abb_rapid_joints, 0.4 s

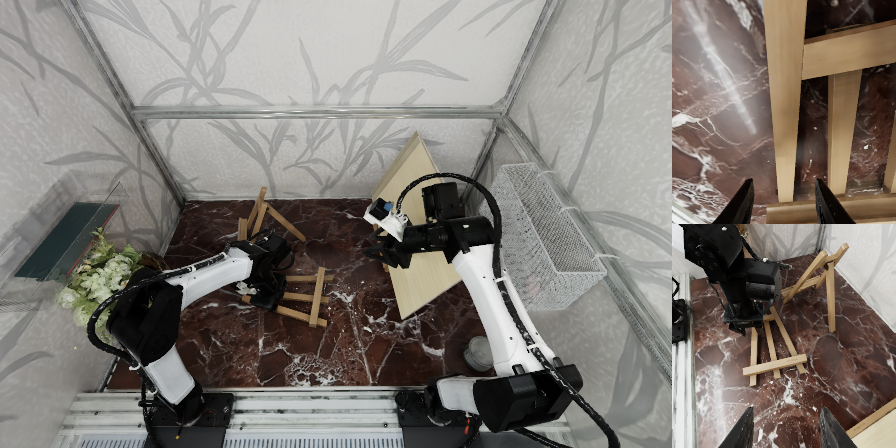R joints 9 76 84 -63 -45 -45, 281 -137 326, 29 77 -57, 94 -35 0, 45. L joints -32 101 68 -55 6 -106, 261 121 66, -3 -10 -99, 96 -28 1, 44. Camera -119 -57 880, 64 0 -77, 0 -100 0
T_ROB_R: MoveAbsJ [9.5,76.2,84.5,-62.6,-45.1,-44.9], vmax, fine, tool0;
T_ROB_R: g_MoveTo 45.2;
T_ROB_L: MoveAbsJ [-31.9,101.2,68.3,-54.7,6.1,-105.8], vmax, fine, tool0;
T_ROB_L: g_MoveTo 43.6;

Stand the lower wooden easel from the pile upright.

T_ROB_R: g_MoveTo 45.7;
T_ROB_L: MoveAbsJ [-32.7,105.3,64.3,-46.9,5.6,-107.6], vmax, fine, tool0;
T_ROB_L: g_MoveTo 44.2;
